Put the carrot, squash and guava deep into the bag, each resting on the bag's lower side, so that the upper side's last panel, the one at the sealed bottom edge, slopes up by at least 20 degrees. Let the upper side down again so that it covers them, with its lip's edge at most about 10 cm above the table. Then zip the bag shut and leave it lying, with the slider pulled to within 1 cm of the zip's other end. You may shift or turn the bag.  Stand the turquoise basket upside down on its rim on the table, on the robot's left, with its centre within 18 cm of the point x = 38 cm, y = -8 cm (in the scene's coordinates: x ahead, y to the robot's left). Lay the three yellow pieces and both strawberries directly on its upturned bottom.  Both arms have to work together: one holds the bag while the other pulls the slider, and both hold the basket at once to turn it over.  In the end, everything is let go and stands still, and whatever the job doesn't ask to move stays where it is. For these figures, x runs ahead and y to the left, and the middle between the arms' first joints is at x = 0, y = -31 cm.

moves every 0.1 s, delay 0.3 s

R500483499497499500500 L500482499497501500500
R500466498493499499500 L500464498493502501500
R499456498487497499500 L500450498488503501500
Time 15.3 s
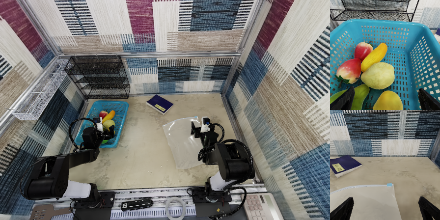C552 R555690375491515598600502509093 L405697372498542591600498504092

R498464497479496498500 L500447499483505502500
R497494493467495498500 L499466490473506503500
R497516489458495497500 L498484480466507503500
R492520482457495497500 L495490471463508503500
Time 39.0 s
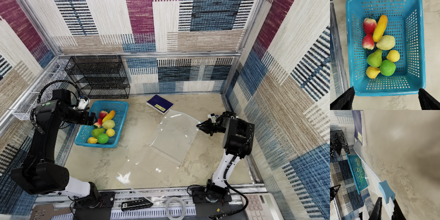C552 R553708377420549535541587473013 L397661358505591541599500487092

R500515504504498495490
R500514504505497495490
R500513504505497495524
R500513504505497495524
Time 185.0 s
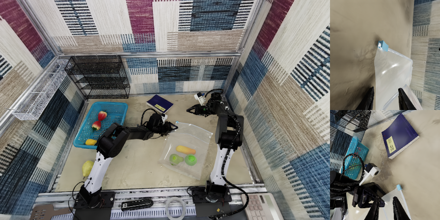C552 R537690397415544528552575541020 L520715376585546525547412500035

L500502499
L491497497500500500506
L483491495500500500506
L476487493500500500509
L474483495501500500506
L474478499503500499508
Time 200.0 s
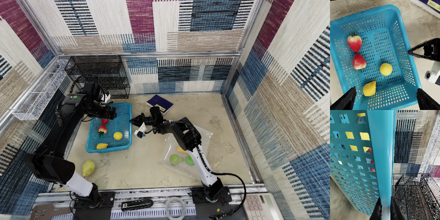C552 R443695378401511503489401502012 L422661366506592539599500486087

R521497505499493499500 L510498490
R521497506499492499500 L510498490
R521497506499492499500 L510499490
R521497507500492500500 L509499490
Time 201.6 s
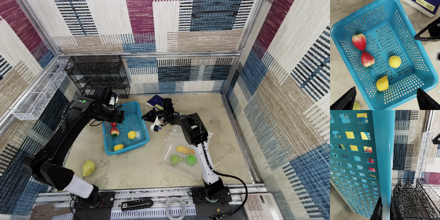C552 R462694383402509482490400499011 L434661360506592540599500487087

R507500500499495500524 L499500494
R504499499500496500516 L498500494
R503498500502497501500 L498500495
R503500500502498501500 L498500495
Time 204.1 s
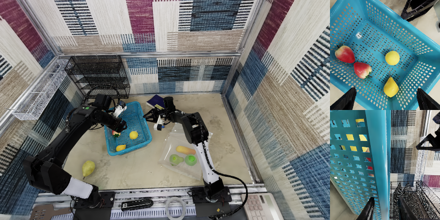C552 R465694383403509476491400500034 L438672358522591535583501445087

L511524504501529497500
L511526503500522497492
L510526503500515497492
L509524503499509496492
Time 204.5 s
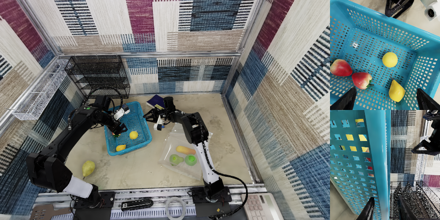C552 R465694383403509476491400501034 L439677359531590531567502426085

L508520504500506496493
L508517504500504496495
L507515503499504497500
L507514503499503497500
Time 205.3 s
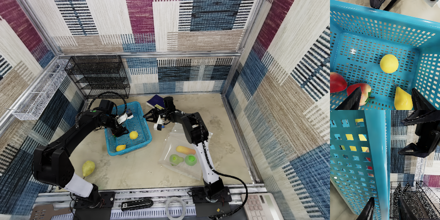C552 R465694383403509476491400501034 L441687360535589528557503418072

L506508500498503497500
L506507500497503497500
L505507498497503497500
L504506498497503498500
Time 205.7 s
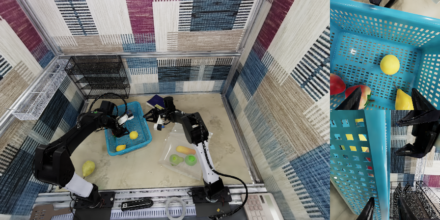C552 R465694383403509476491400501034 L441689361535589528557503418072

L503502498499502498500
hold
hold
hold
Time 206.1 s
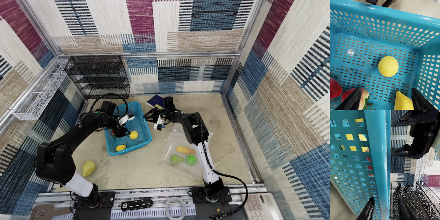C552 R465694383403509476491400501034 L442691361538589526555500417072

hold
hold
hold
hold
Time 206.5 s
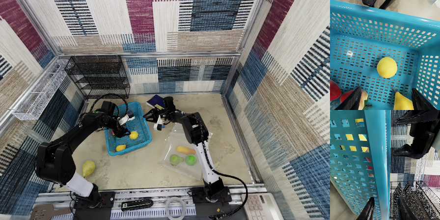C552 R465694383403509476491400501034 L442691361539589525555500416072

hold
L503513503
L507528505
L508530505
L510534507
L510530510
L509528512502498500500
L506520510
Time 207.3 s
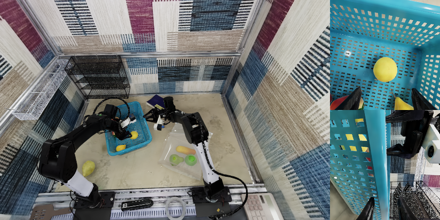C552 R465694383403509476491400501034 L444699360539589523554498416072

L505516510502498500500
L504513508502498500500
L504515507
L504516505
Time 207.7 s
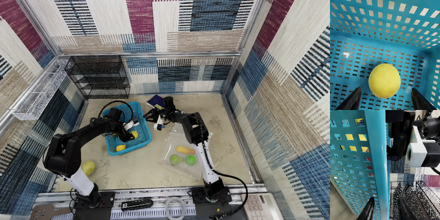C552 R465694383403509476491400501034 L446708362539589523553498415072

L503513504
L503511504
L503510504
L503511504
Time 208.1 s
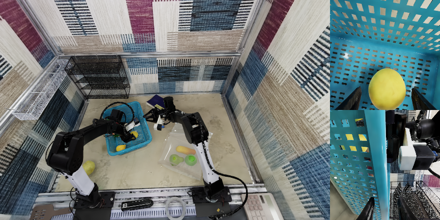C552 R465694383403509476491400501034 L447712363540589524553499415072

L502512503
L501509502500497502500
L500506501500497502500
L500503502
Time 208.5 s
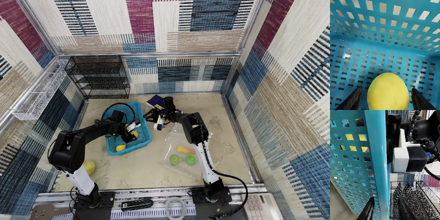C552 R465694383403509476491400501034 L448715364540588524553499415072

L499502502
L499502502
L499502502
L499502501
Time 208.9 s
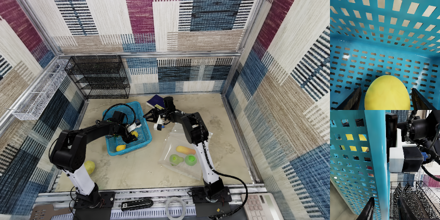C552 R465694383403509476491400501034 L448716364540588525553499415072

L499502501
hold
hold
hold
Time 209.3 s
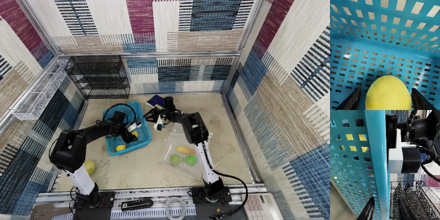C552 R465694383403509476491400501034 L448716364538589525555500416072

hold
hold
L501499500500501499495
L501499500500501499495
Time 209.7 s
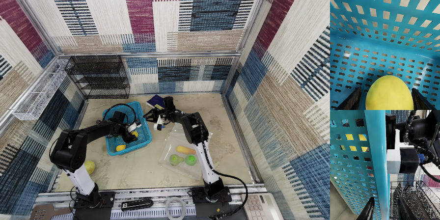C552 R465694383403509476491400501034 L448717364538589525555500417072

L501499500500501499492
L501499500500501499492
L501499500500501499492
L501499500500501499492
L501499500500501499492
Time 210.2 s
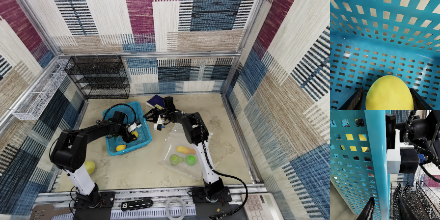C552 R465694383403509476491400501034 L448717364538589525555500417064

L500499500500500500492
L500499501500500500492
L500499501500500500495
L500499501500500500495
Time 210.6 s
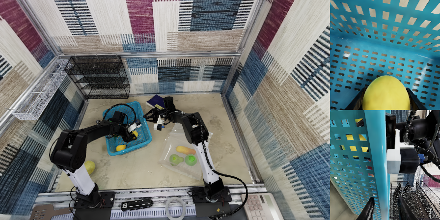C552 R465694383403509476491400501034 L448717364538589525555500417054

L493477502500500500506
L487454503
L482434504501494500500
L477421503502488500500
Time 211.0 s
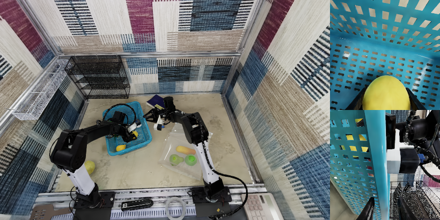C552 R465694383403509476491400501034 L448716364538589524555499417054

L476419498501484500500
L474424495498480501500
L471430494496477501500
L469432493495476502500
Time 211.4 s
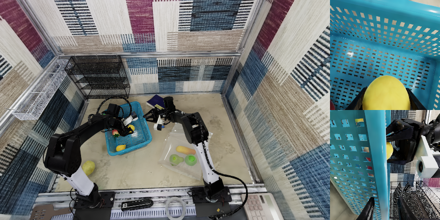C552 R465694383403509476491400501034 L444695368538587530560502420054

L462436495496476502500
L455440498496475502500
L449464501496477502500
L449488504495480502500
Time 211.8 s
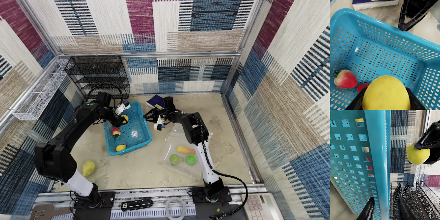C552 R465694383403509476491400501034 L437673370533587537574501433054

L451510506493482502500
L466513505494487502500
L468511509497488502500
L467508513500488502500
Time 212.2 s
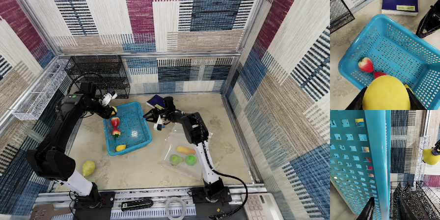C552 R465694383403509476491400501034 L424663373526587542585500447054

L460511517501486502500
L466509516502488502500
L466510517502488503500
L466512518502487503500
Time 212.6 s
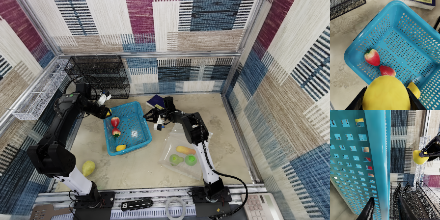C552 R465694383403509476491400501034 L415668375522589540590498456054

L460516520502486502500
L465513516501487502500
L464512516501487502500
L464512517502487502500
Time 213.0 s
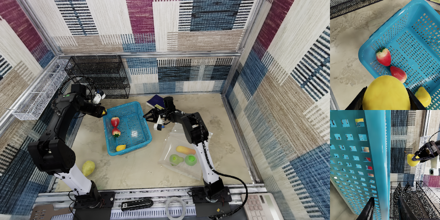C552 R465694383403509476491400501034 L404673380517589542594498467054

L459513521502485503500
L464508518503487503500
L464507519503487503500
L464507520503487503500
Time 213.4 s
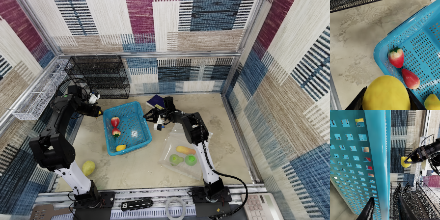C552 R465694383403509476491400501034 L395678383513590542597497475054

L458511523503485503500
L465509517503487503500
L470516515502487503500
L473520515503486503500
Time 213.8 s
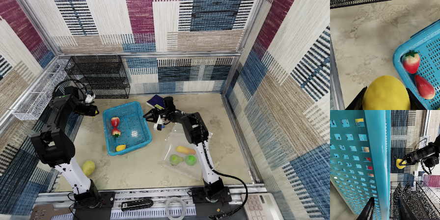C552 R465694383403509476491400501034 L384683389508590543599497487054

L472529518503485503500
L475527512501487503500
L480533509500486503500
L485535508501485503500
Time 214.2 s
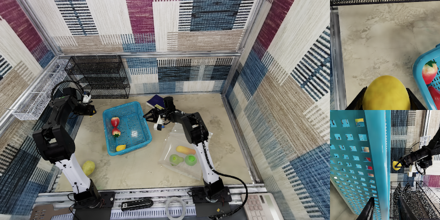C552 R465694383403509476491400501034 L378689393503589545600498496054

L487539509502484503500
L489533508502486503500
L490528509502489503500
L492521510503493503500
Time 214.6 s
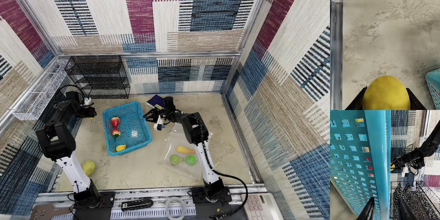C552 R465694383403509476491400501034 L374699394499590544600498506054

L494519509503495503500
L495519506502496503500
L496518504501496503500
L496515504501496503500
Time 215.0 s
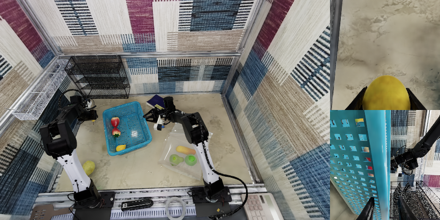C552 R465694383403509476491400501034 L372709397496589544599498513054

L497513503501496503500
L497512502500497502500
L497513501500497502500
L497513501500497502500
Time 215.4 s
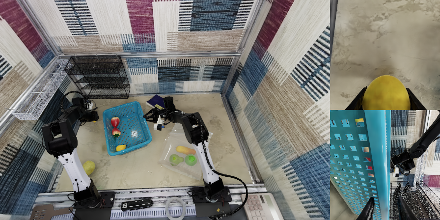C552 R465694383403509476491400501034 L372713397495589545599499514054

L497510501500497502500
L497508500500497502500
L497505500500497502500
L497504499500497502517
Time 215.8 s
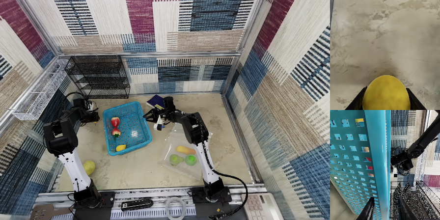C552 R465694383403509476491400501034 L372716398495589545599499514053

L498505499500497502517
L498505499499497502512
L498504499499497502500
L499502499
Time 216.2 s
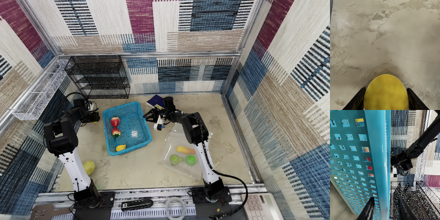C552 R465694383403509476491400501034 L371716398494589546599499514069

hold
hold
hold
hold
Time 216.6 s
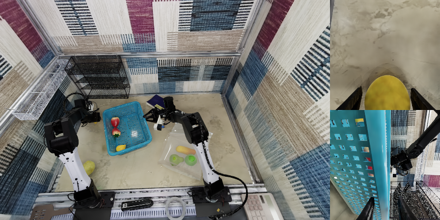C552 R465694383403509476491400501034 L371717398492589545599500517070

hold
L501476497
L501452493
L501430490501495502500
L500430495504495503500
L500418495506491506500
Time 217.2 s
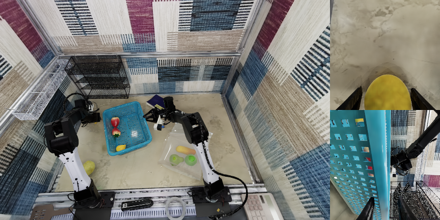C552 R465694383403509476491400501034 L371717397492590543599500517070

L511422490504488507500
L521423484502485508500
L533438484502485507506
L537452484503486507506
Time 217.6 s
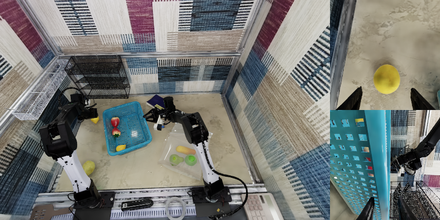C552 R465694383403509476491400501034 L372699396486589544597504524070

L536467484503485506500
L521478486502487505500
L520484485501486505500
L523485485501486506500
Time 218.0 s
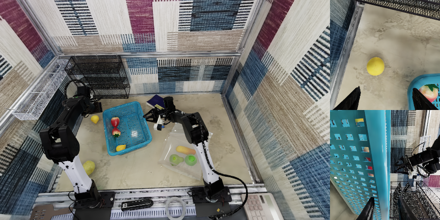C552 R465694383403509476491400501034 L387686395476587544594509533075

L530485485502485506500
L525484487502489505500
L524485488503488505505
L523486489503486506505
